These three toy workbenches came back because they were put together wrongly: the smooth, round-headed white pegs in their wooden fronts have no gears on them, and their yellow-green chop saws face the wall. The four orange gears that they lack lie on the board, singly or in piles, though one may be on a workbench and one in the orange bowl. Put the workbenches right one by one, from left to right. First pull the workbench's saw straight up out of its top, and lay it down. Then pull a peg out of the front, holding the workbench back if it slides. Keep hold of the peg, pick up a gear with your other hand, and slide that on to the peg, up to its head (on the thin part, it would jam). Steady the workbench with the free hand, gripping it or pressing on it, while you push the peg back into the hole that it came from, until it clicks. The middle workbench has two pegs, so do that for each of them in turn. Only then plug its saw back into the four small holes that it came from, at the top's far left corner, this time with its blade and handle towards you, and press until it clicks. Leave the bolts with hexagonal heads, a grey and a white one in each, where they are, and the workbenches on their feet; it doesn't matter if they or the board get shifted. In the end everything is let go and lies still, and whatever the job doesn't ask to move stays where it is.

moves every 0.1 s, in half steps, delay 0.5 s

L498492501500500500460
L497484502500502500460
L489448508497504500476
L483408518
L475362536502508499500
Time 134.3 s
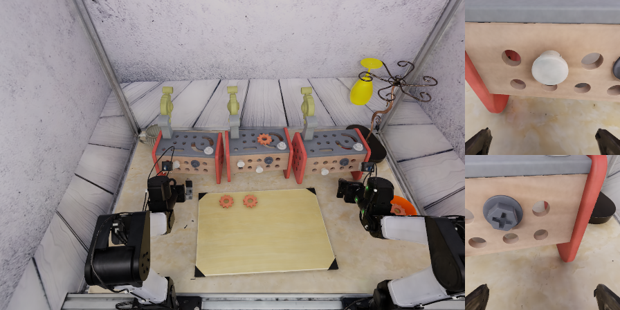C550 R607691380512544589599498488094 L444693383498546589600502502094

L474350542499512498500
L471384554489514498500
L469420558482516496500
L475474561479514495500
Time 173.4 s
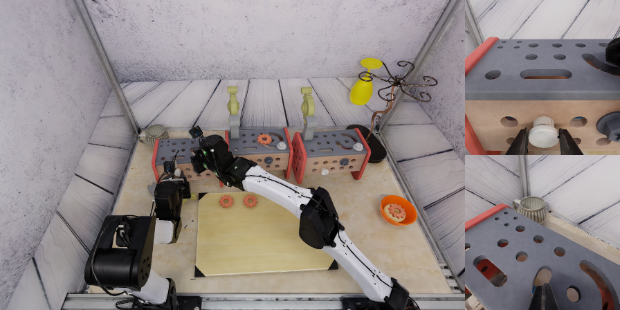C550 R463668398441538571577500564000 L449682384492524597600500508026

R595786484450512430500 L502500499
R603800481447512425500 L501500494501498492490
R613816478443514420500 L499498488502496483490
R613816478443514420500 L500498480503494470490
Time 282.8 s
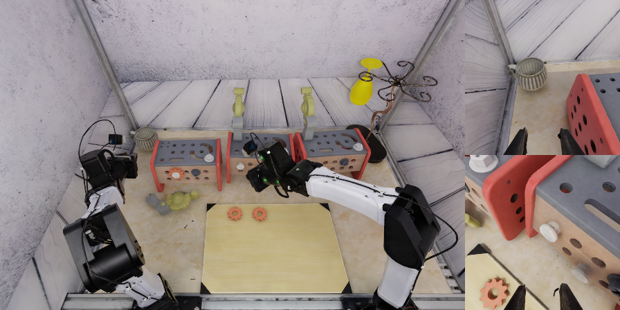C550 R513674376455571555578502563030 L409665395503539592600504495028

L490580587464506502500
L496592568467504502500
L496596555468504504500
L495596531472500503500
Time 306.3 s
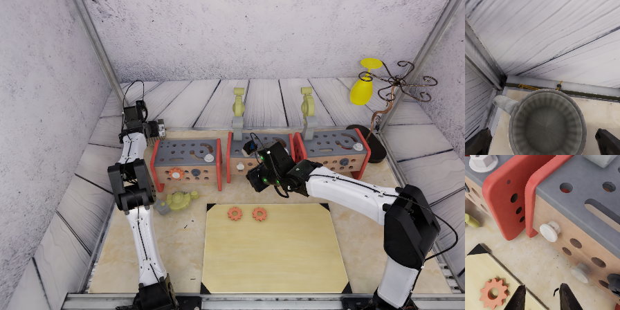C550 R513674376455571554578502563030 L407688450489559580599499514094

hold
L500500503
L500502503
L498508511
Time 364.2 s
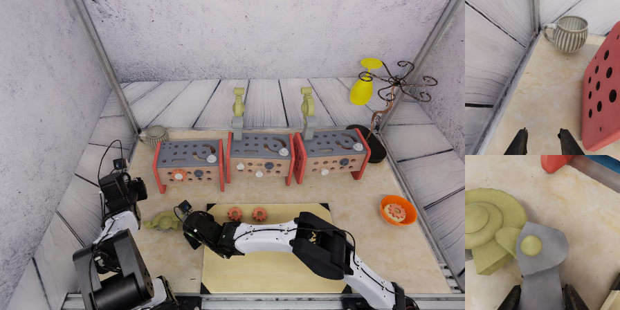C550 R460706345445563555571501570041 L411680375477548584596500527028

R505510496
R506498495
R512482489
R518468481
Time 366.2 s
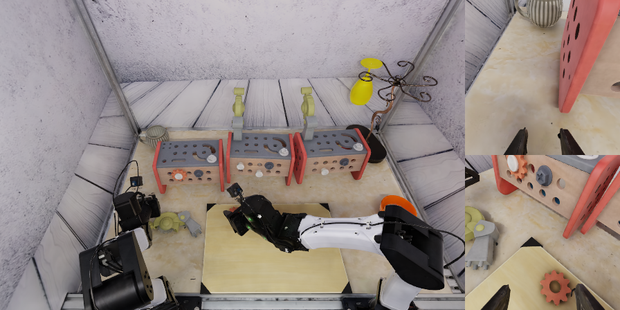C550 R501679349442549565574499567057 L426695368491548587599497511028

R502458499507496510500 L514482512511508504500
R503460498507496510500 L514486509510508503500
R503460498506496508500 L516490505507508502500
R503460498506496508500 L516492505504508502500
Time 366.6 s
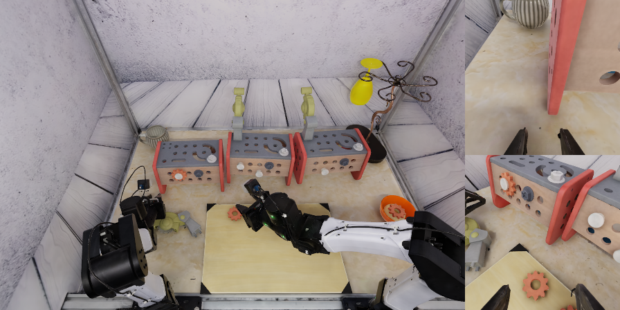C550 R506675350439542567574499567057 L427698370494544589600498508028

R502464499504496509500 L512494503504506502500
R503478500502498506500 L507494502
R500494500 L503496500
R500504500
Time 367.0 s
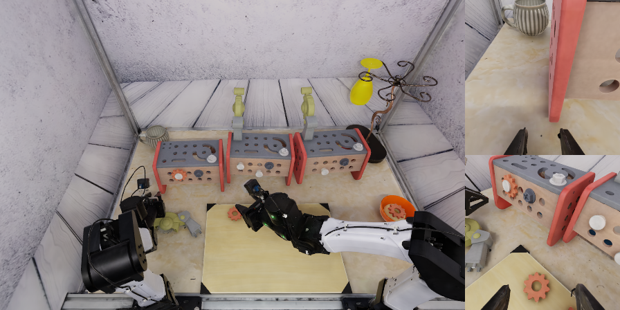C550 R506674350438541567573499568057 L427697372494540591600499507028

R499506498
R500506500
R500506500
R502506499
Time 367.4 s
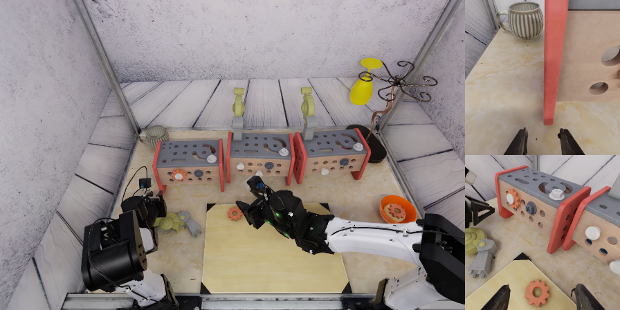C550 R506669350436537567572500569057 L428696372496539592600500505028

R502506499
R500506500
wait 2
L500502503
L501502504
L501506512
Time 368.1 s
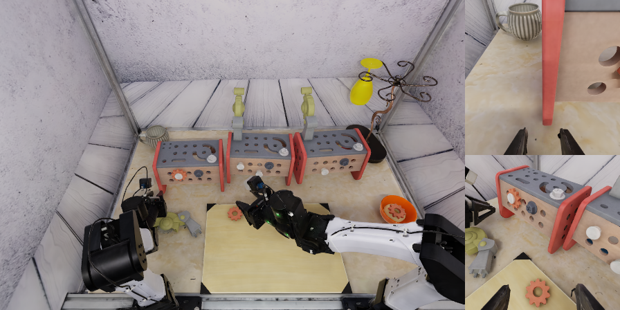C550 R506669350435537567572501569057 L429696372496539592600500505028

L500506520
L497506530
L493498540
L489492546507496502500
L486492545508494501500
L485494541507494500500
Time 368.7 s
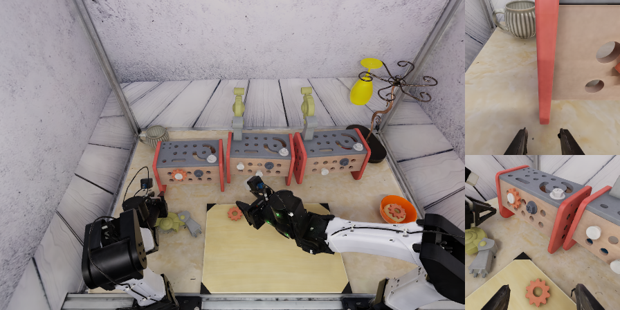C550 R506669350435537567572501569057 L430698372498541591600499503028

L486494538506494501500
L487490532506494501500
L489488528506494501500
L489490518504494499472
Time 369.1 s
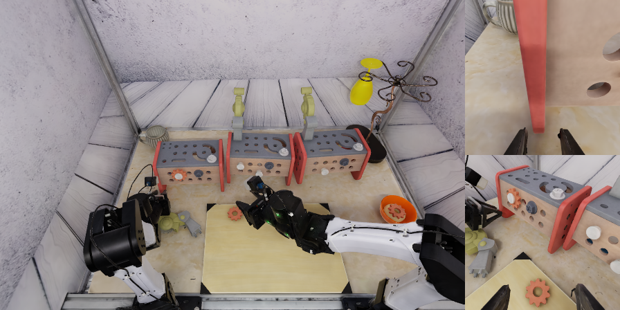C550 R506669350435537567572501569057 L431701377498541591600500502028

L489490516504496499472
L493492510503498498489
L493490510504498499489
L493490510504498499489
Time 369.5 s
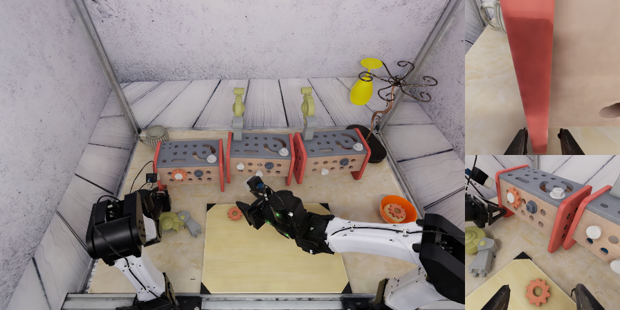C550 R506669350436537567572500569057 L430701381498541591600500502028

L493490510
L493492510
L492492513503500500490
L490492513503502500490
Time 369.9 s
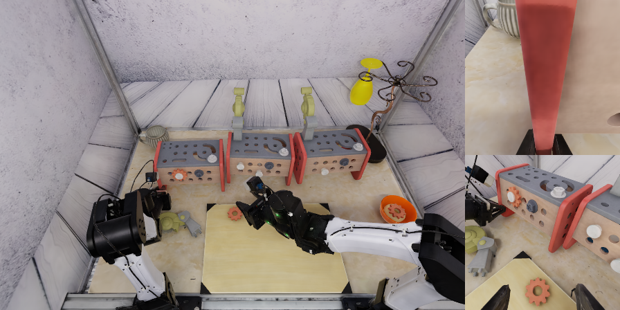C550 R506670350436537567572500569057 L430701381497540591600500504013

L488492517503508500490
L483492520503512500490
L478492524503518500490
L476492525503520500490
L478492524501522502490
L481492524501524502490
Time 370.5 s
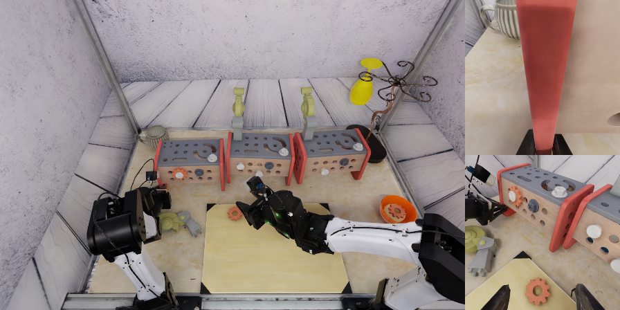C550 R506670350436537567572500569057 L430701383499540592600500501012

L485492524500526500490
L487494522502526499490
L493494518502524499490
L497494512502524499490
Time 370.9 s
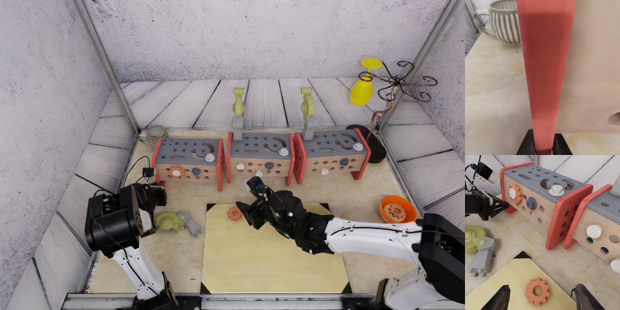C550 R506670350436537567572500569057 L426701388506540592600500493013

L504492505502520499490
L508492501502516499490
L510494497502512499490
L512494496502512499490
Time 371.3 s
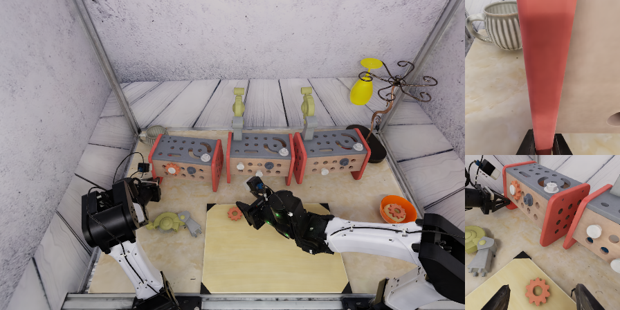C550 R506670350436537567572500569057 L422701392515540591599500484013

L512494496502510499490
L512494496502510499490
L512494496502510499490
L513494498502508499490
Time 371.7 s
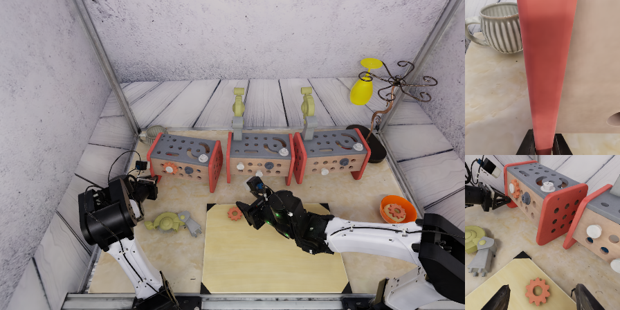C550 R506670350436537567572500569057 L421701393518540590598500480013

L512494499502506499490
L507492500
L503492500
L503494500
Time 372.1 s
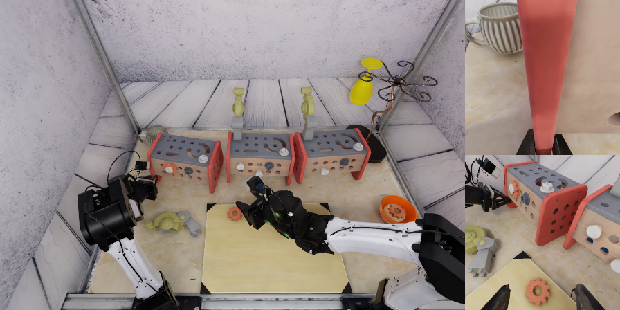C550 R506670350436537567572500569057 L421701393520540590598500479013

L501494502
L500494500
L498494501
L500494500
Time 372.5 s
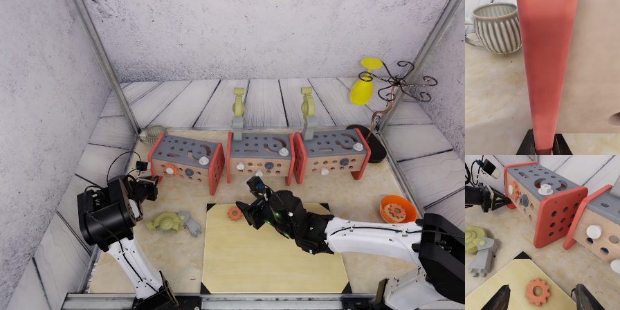C550 R506669350436537567572500569057 L422701393522540589597500476013

L500494500
L498494501
L498494501
L500494500
L498494501
L498494504502502499490
L494494509502506499490
L492494516501512502490
L487494522501518502490
L483496528502522499490
L481502529500524497490
L485510526499524496490
L491514522498524494490
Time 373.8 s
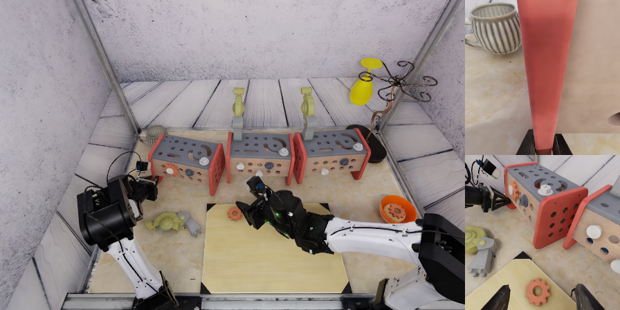C550 R506669350436537567572500569057 L422701393524540588596500474013

L496514518497524492490
L500514513497520492490
L503514508497516492490
L504516502496512491519
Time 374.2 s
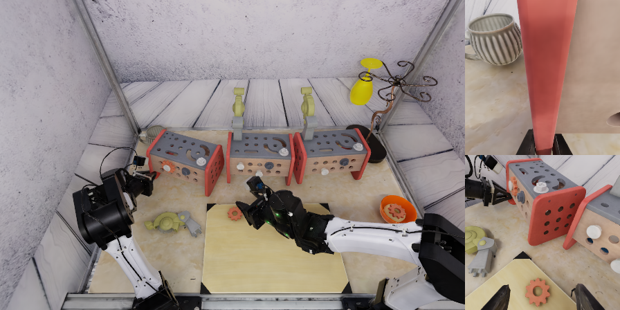C550 R506669350436537567572500569057 L419699397530539587594503466013

L504516499496510491519
L502518499496506491516
L500532497492502496500
L494542492488496497500
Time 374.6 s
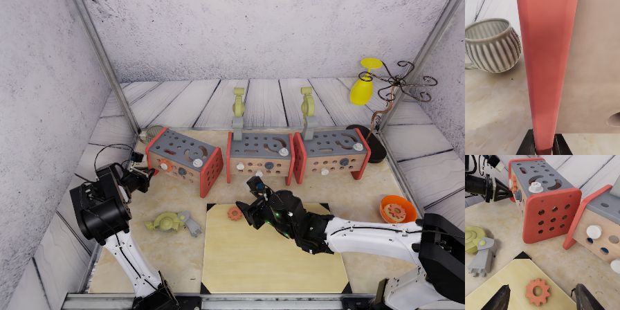C550 R506669350436537567572500569057 L417699401538539584590504457013

L489540488487494500500
L483530478487494500500
L475516466490494500500
L473504453489494498500
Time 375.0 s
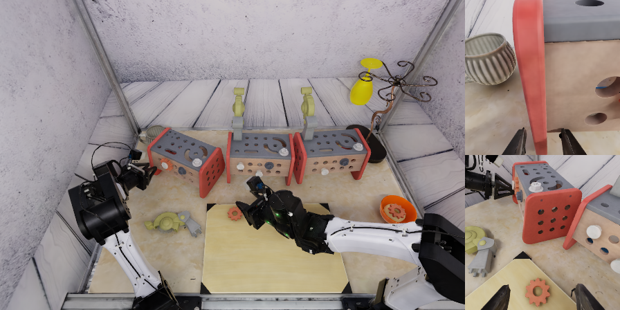C550 R506669350436537567572500569057 L419695401545535582587503451030

L477492442486494498500
L500482436474492489500
L519480431460490480500
L549490421438484466500
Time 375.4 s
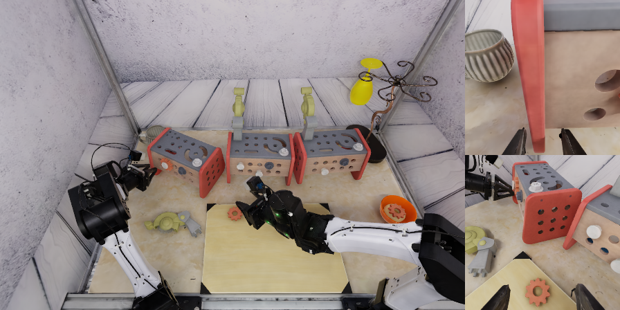C550 R506669350436537567572500569057 L418696400545536582587500451030

L568506410418478456500
L580516400400470452526
L593522394390468452526
L595522387383464460514
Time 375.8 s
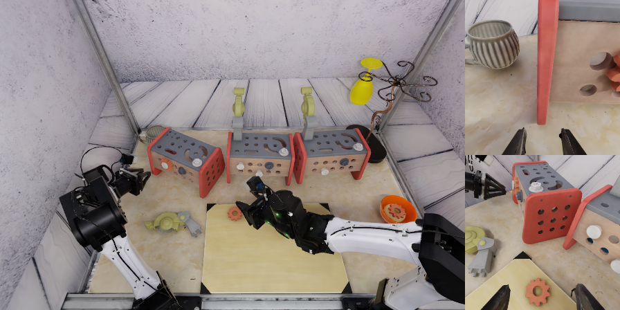C550 R506669350436537567572500569057 L414693394544539581589494454030

L591516380382460468500
L586518374378458481500
L582520369376456487500
L575528372374456501500
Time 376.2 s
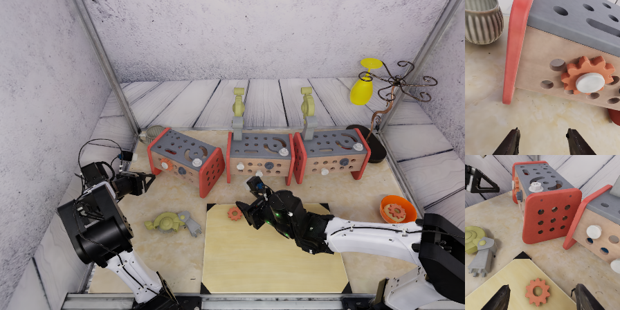C550 R506669350436537567572500569057 L423688384547552571588465467049

L568532370373454510500
L557530383376454525500
L547532393377456536500
L533536411388460543500
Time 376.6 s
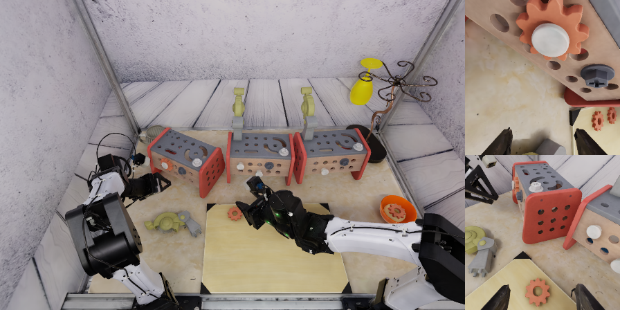C550 R506669350436537567572500569057 L441687370551575542580441509056

L520538420398464551500
L503538423421472544500
L493536430441480539500
L485532436459488528500
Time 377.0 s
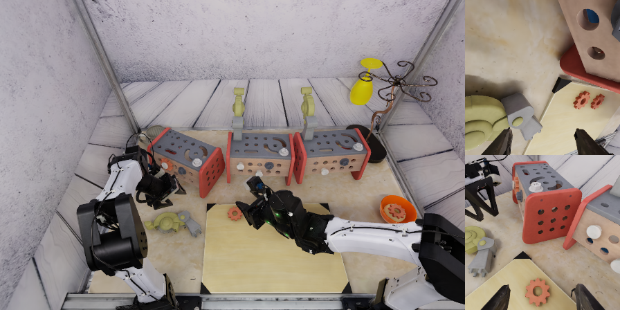C550 R506669350436537567572500569057 L454688359544590507577458548056

L483530443469496523500
L481528447473500517500
L483522453476504515500
L483516460479504515500
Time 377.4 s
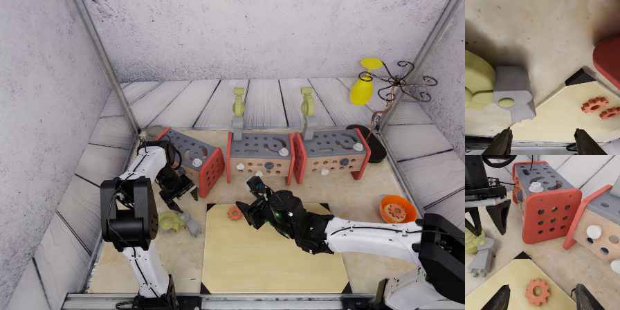C550 R506669350436537567572500569057 L461693355532593480573489568056

L483516463481506514500
L483516463481506514500
L483514463480506513500
L485512464481506512500
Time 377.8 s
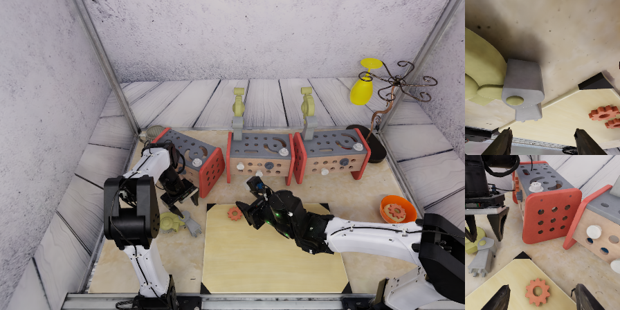C550 R506669350436537567572500569057 L461695353530593477570495571056

L489508471484504509500
L493502480489502506500
L497498490
L499498496
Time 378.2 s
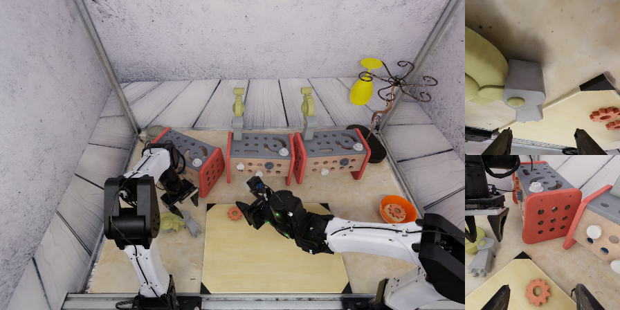C550 R506669350436537567572500569057 L460696352528593476570497571056

hold
hold
hold
hold
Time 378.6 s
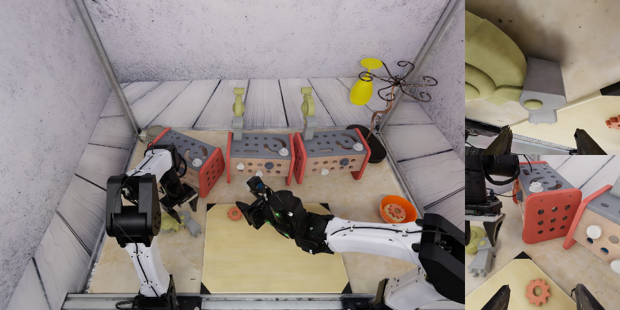C550 R506669350436537567572500569057 L459697348524592469571505570056

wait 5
L500502503504500502500
L501504502
L504512499510502507500
L508522494515502514500
L511526492520502517500
L508522501527502520500
L503520510526500515500
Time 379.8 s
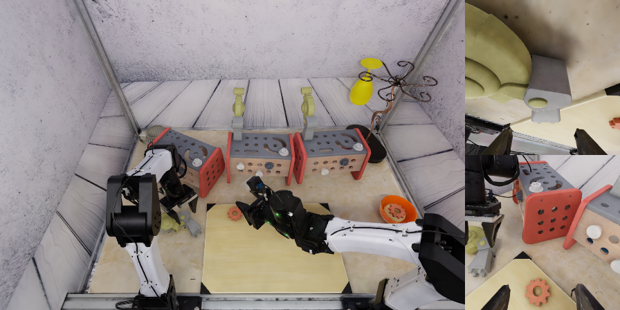C550 R506669350436537567572500569057 L459697348523592468571507570056

L498520514524498512500
L498522514518498507500
L498520511514498505500
L500516513512498503500
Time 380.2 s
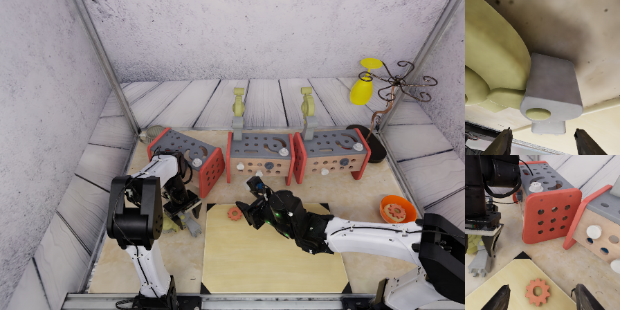C550 R506669350436537567572500569057 L461702344517594469572510568056

L500518510512500503500
L499516506510500503500
L499514506508500501500
L499506508508500501500
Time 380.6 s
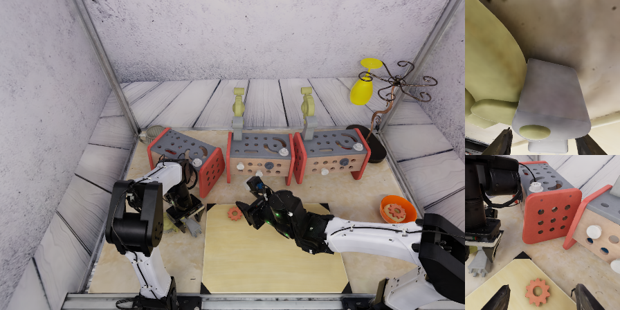C550 R506669350436537567572500569057 L462706343513596474572509569056

L498504507508500501500
L498502504506500501500
L498500504
L498498504
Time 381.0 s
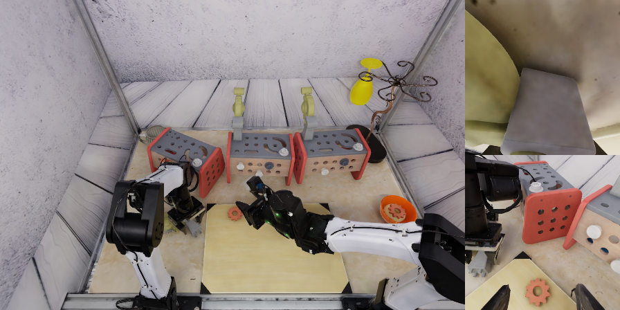C550 R506669350436537567572500569057 L462709343512596476571508570056

L498498504
L498498504
L498498504
L498496504
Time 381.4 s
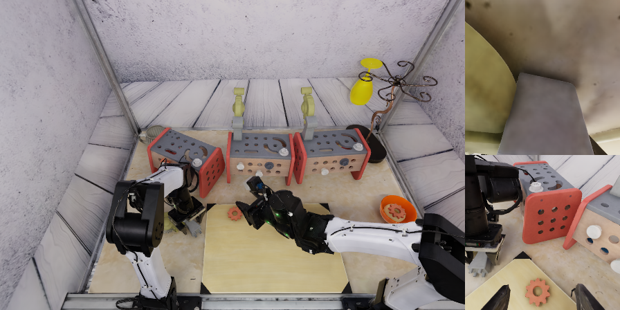C550 R506669350436537567572500569057 L462710344512596477571508570056

L500496503
hold
hold
hold
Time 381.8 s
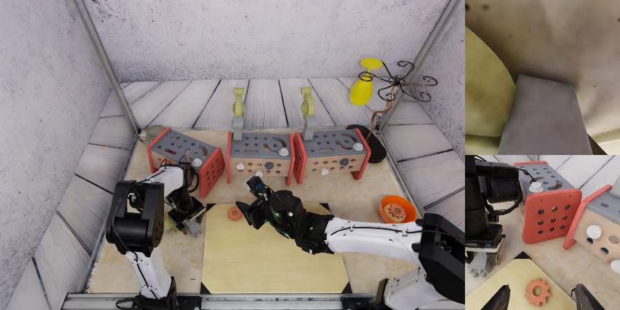C550 R506669350436537567572500569057 L462710344512597477571507570056

hold
hold
L499500498500500500460
L500500500500500500460
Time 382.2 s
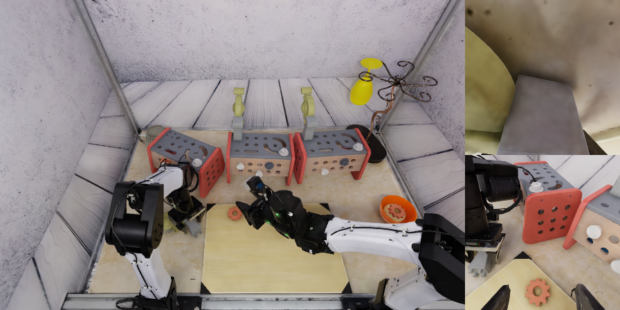C550 R506669350436537567572500569057 L462709345512597479571506570056

L500500500500500500463
L500500500500500500467
L500500500500500500467
L500500500500502500467
hold
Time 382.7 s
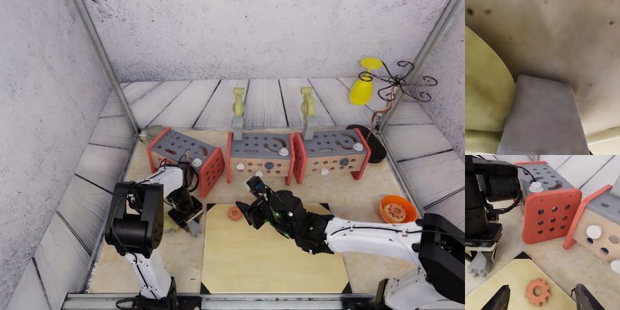C550 R506669350436537567572500569057 L462709344512597479571506570034

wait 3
L499496498
L500492497
L500478493
L499464488
L489448496505502506490
L480438507510504513490
L463434540522508526490
L446432565533512538490
L432428586540512547490
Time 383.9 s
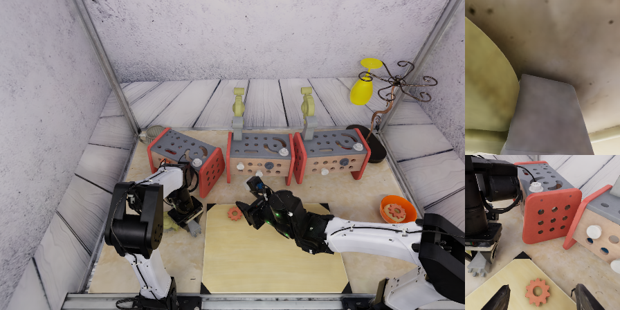C550 R506669350436537567572500569057 L462709344512597479571506570034

L423422594545510554490
R497498502503500500500 L420408600546508555490
R491496504 L419398602550506557490
R469490515508498507500 L422386603552502556490
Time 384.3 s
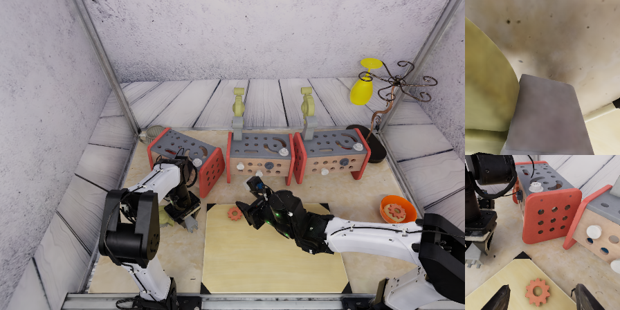C550 R506669350436537567572500569057 L458699348503599488572506569034

R452482526511496512500 L424378599553500558490
R430476537515496516460 L431372601555496557490
R418468541520496520460 L436368605556494558490
R409466542523494525461 L446370615559488559490
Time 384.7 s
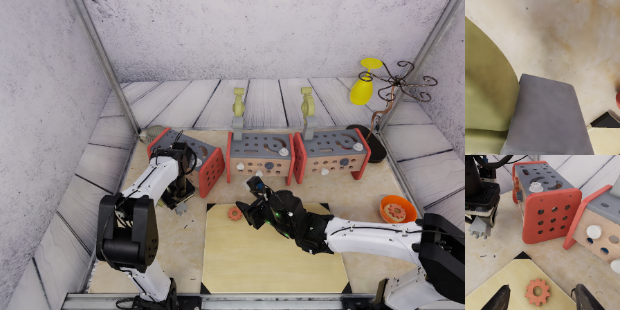C550 R506670350436537567572500569057 L449690359482598505574510567034

R411466544525494527482 L453376622562484561490
R410472540527494530495 L469400635562476561490
R407474536530492530500 L480424644561472559490
R408482534532492533500 L497448647562468554490
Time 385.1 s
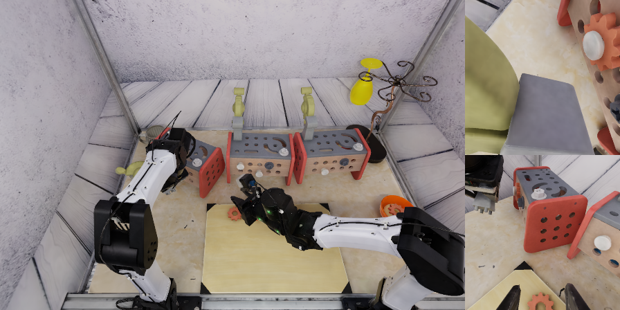C550 R499670354434533568572501570028 L440676371459587525571514569034

R410490530535492534500 L507458640563466548490
R418498524535492534500 L508460608559468539490
R427504519535494534500 L508462581551472529490
R446500511530494530500 L500462547540478520490
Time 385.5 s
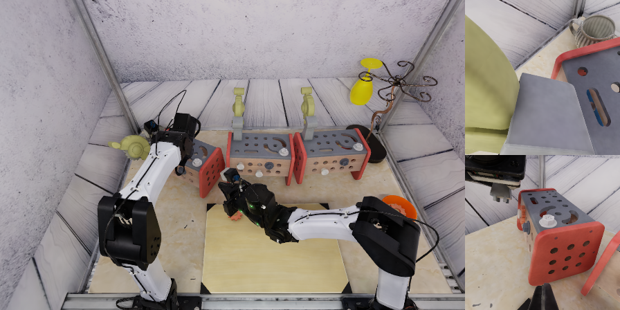C550 R485669362430519569571502571000 L435661387437564543564513575034

R462496503526496525500 L496464528531484512490
R482486496519496518500 L495470516523488508490
R491478492512496513500 L495478514519492506490
R496480491508498507500 L498484514515492504490
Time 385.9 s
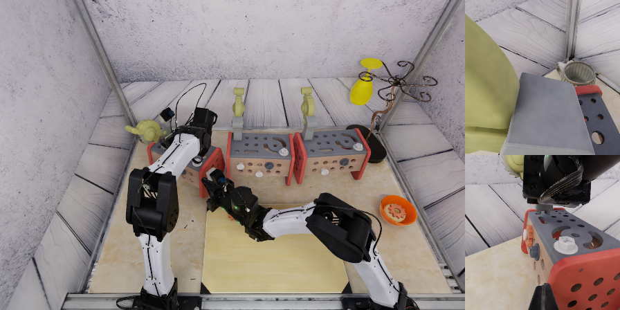C550 R469674370427497568568501573000 L438661408420538546553510584034

R496490491505498504500 L498488514514494505490
R494494492 L498492511510496503490
R494498492 L499500506
R495500494 L501502504
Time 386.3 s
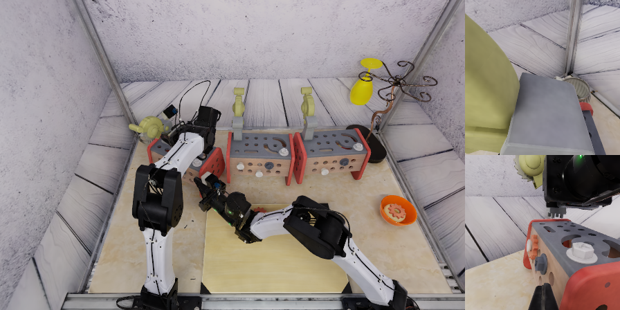C550 R465676372427485567567501574000 L437658410416531545549505587034

R496504495 L501504502
R499508498 L501506502
R500508500
R500508500
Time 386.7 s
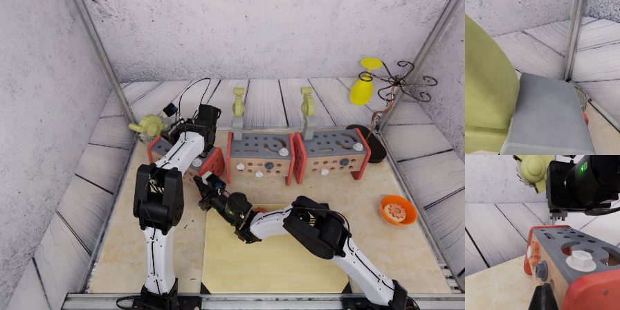C550 R465673371427481566567501574000 L437655411415527545547500589034

R500508500
R500506500
hold
hold
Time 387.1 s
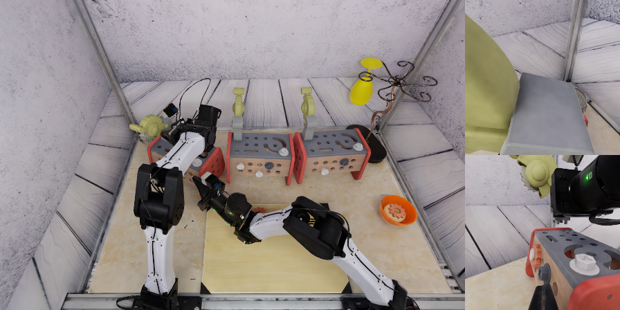C550 R464673370427481566567501574000 L437656411414526545546500589034

hold
R496500501 L500500503
R491500502 L501500504
R474500505499506498500 L498502514
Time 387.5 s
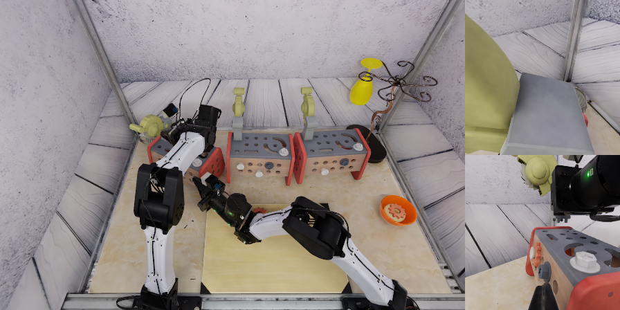C550 R464673370427481566567501575000 L437656411414526545546500589034

R460500507496508498500 L498504524
R443502510494514495500 L495510534499500498490
R438510514491518492500 L493512540
R435518520489524488500 L493514540499500498490
R439530525486528485500 L488514541
R446542528485532484500 L485516536498500497490
